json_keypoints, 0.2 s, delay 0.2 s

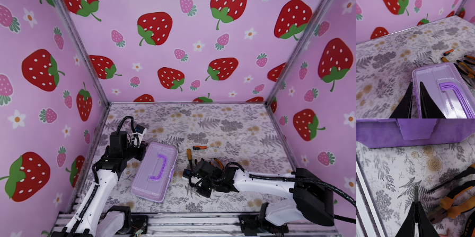R 151 -20 46, 17 42 -89, 93 -36 1, 6. L 304 227 182, 71 -38 -60, -47 -88 0, 13. Camera -117 65 880, 64 0 -77, -1 -100 -1
{"right": {"points": [131.0, -70.2, 153.2, 139.0, -15.7, 45.8, 163.3, -24.9, 46.1]}, "left": {"points": [218.9, 272.0, 254.3, 295.9, 212.1, 182.4, 311.5, 241.5, 182.3]}}

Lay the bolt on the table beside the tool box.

{"right": {"points": [130.5, -66.5, 156.2, 141.7, -10.3, 50.3, 160.4, -17.3, 50.4]}, "left": {"points": [219.3, 271.5, 256.2, 297.0, 211.4, 185.4, 312.4, 240.1, 185.4]}}
